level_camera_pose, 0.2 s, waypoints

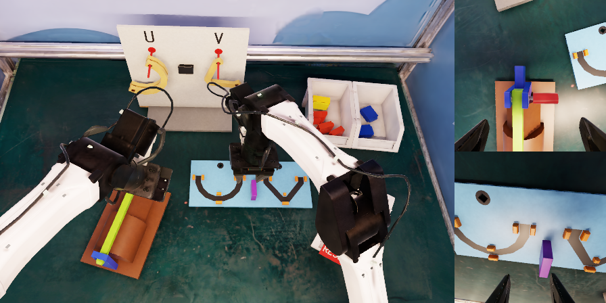R 76 789 364, -8 98 -16, 99 9 6, 40. L -158 725 328, 3 94 35, 97 6 -25, 97. Camera 859, 3 88 48, 100 -3 0
R519697341492598484599509506040 L460681332503594535597506475097

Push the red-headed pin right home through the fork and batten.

R523699340499598481600501501041
